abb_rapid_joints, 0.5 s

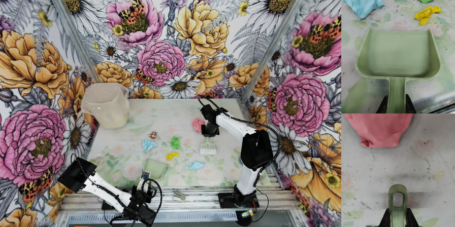R joints 20 107 85 -64 3 23, 344 -185 87, 9 -2 -100, -5 -100 2, 18. L joints -115 62 19 -57 -50 -103, 80 174 42, 73 -23 -64, -30 -95 0, 19. Camera -125 56 884, 64 -1 -77, -1 -100 0
T_ROB_R: MoveAbsJ [20.1,107.0,84.8,-63.6,2.9,23.3], vmax, fine, tool0;
T_ROB_R: g_MoveTo 17.7;
T_ROB_L: MoveAbsJ [-114.8,61.8,18.8,-56.7,-49.8,-102.6], vmax, fine, tool0;
T_ROB_L: g_MoveTo 19.1;

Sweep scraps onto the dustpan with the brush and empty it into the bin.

T_ROB_R: MoveAbsJ [40.2,111.0,93.6,-46.7,35.8,49.4], vmax, fine, tool0;
T_ROB_R: g_MoveTo 0.0;
T_ROB_L: MoveAbsJ [-108.8,67.4,24.7,-45.3,-50.9,-87.3], vmax, fine, tool0;
T_ROB_L: g_MoveTo 0.0;
